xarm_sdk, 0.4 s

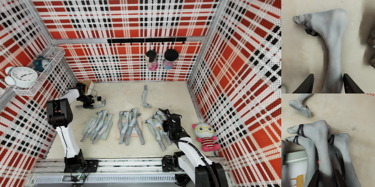R 273 -263 72, 75 11 -66, 26 -96 13, 27. L 453 336 32, 19 -18 -96, -98 -14 -17, 48. Camera -128 -83 876, 64 1 -77, -1 -100 -2
right.set_servo_cartesian([273.2, -262.9, 72.2, 168.5, -47.9, 24.0])
right.set_gripper_position(241)
left.set_servo_cartesian([452.9, 336.3, 32.2, -170.2, -11.7, -83.8])
left.set_gripper_position(433)

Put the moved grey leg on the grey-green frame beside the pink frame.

right.set_gripper_position(53)
left.set_servo_cartesian([447.2, 327.7, 20.2, -172.7, -14.1, -84.5])
left.set_gripper_position(432)
